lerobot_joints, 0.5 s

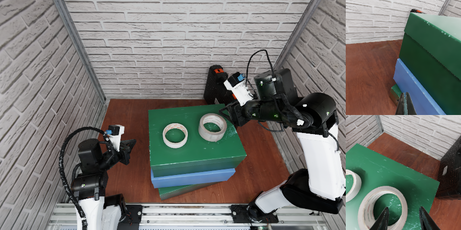R joints 37 88 137 -90 1 1, 252 -118 458, 60 45 -66, 59 -81 -1, 44. L joints 12 31 44 -40 43 3, 217 231 290, 78 -53 -34, -47 -85 25, 0. Camera -121 73 883, 63 -1 -78, 0 -100 1
{"right_j1.pos": 37.4, "right_j2.pos": 88.2, "right_j3.pos": 137.2, "right_j4.pos": -89.7, "right_j5.pos": 0.8, "right_j6.pos": 0.6, "right_grip.pos": 47, "left_j1.pos": 11.8, "left_j2.pos": 30.9, "left_j3.pos": 44.5, "left_j4.pos": -40.1, "left_j5.pos": 42.5, "left_j6.pos": 3.3, "left_grip.pos": 0}

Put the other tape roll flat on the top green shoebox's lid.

{"right_j1.pos": 30.1, "right_j2.pos": 84.9, "right_j3.pos": 133.8, "right_j4.pos": -89.8, "right_j5.pos": 4.2, "right_j6.pos": 3.5, "right_grip.pos": 47, "left_j1.pos": 11.8, "left_j2.pos": 30.9, "left_j3.pos": 44.5, "left_j4.pos": -40.1, "left_j5.pos": 42.5, "left_j6.pos": 3.3, "left_grip.pos": 0}
